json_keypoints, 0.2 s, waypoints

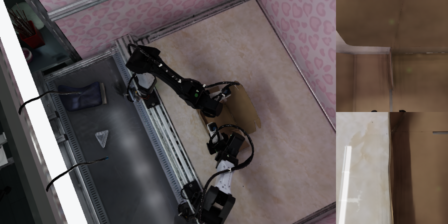R 186 -49 41, -2 66 -75, 100 1 -1, 2. L 260 75 97, 58 -6 -82, -1 -100 7, 18. Camera -79 -133 1386, 9 20 -98, 91 -42 0
{"right": {"points": [187.8, -128.7, 130.4, 174.9, -49.2, 40.8, 196.5, -49.0, 40.5]}, "left": {"points": [191.3, 82.2, 194.9, 260.2, 56.4, 98.3, 260.6, 94.1, 95.8]}}

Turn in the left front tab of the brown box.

{"right": {"points": [190.0, -129.6, 130.5, 178.0, -50.4, 40.7, 198.0, -50.1, 40.4]}, "left": {"points": [160.2, 138.0, 225.4, 201.5, 92.4, 121.3, 201.3, 121.7, 112.8]}}
